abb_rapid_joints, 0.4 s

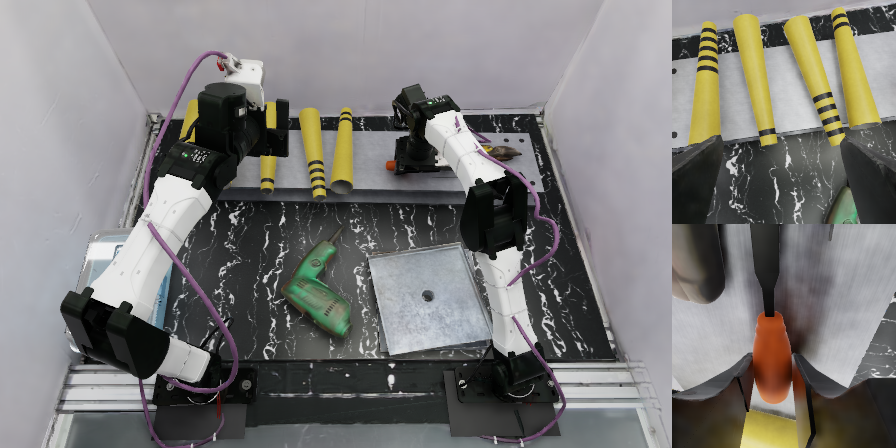R joints 19 139 132 -72 7 111, 503 -122 86, 24 -6 -97, -97 3 -24, 26. L joints -21 83 88 -32 -10 -4, 404 182 323, 89 -15 -43, -16 -99 0, 88. Camera -174 33 940, 51 1 -86, 0 -100 -1
T_ROB_R: MoveAbsJ [18.8,139.0,132.4,-72.4,7.2,110.7], vmax, fine, tool0;
T_ROB_R: g_MoveTo 25.9;
T_ROB_L: MoveAbsJ [-21.1,83.2,88.4,-31.7,-10.3,-3.8], vmax, fine, tool0;
T_ROB_L: g_MoveTo 88.4;

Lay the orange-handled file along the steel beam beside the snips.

T_ROB_R: MoveAbsJ [18.8,138.8,131.9,-72.1,7.1,110.1], vmax, fine, tool0;
T_ROB_R: g_MoveTo 45.0;
T_ROB_L: g_MoveTo 89.3;
